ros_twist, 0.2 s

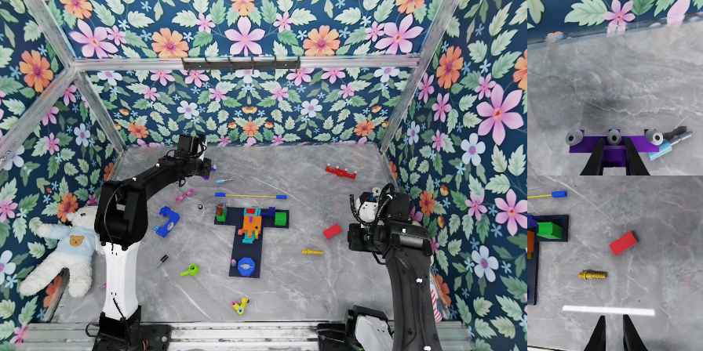R 218 -306 179, 45 18 -88, 0 -98 -20, 16. L 574 172 72, 64 -14 -76, -20 -98 0, 19. Camera -119 -67 883, 62 1 -78, 0 -100 -1

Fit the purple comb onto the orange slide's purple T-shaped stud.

right_twist: {linear: {x: 0.000, y: 0.000, z: 0.000}, angular: {x: 0.00, y: 0.00, z: 0.00}}
right_gripper: {position: 0.015}
left_twist: {linear: {x: -0.077, y: -0.066, z: 0.036}, angular: {x: 0.00, y: 0.00, z: -0.48}}
left_gripper: {position: 0.007}
